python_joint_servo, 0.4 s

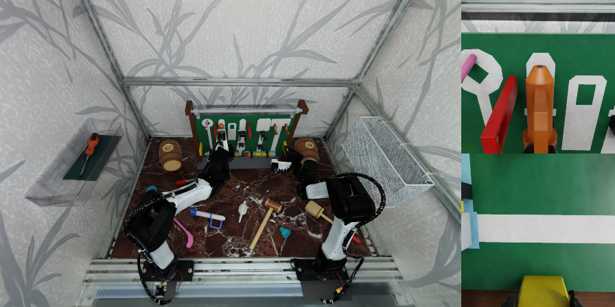R joints 5 110 43 67 -10 -90, 495 -223 168, 96 28 0, -1 0 100, 36. L joints -36 96 61 36 -39 0, 454 95 288, 100 4 -1, 4 -100 1, 7. Camera -116 67 883, 64 -1 -77, -1 -100 1
right.servo_j([0.088, 1.912, 0.758, 1.168, -0.181, -1.569])
right.gripper.move(0.036)
left.servo_j([-0.633, 1.678, 1.067, 0.628, -0.686, 0.006])
left.gripper.move(0.007)

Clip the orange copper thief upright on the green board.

right.gripper.move(0.000)
left.servo_j([-0.627, 1.693, 1.042, 0.642, -0.671, 0.011])
left.gripper.move(0.020)
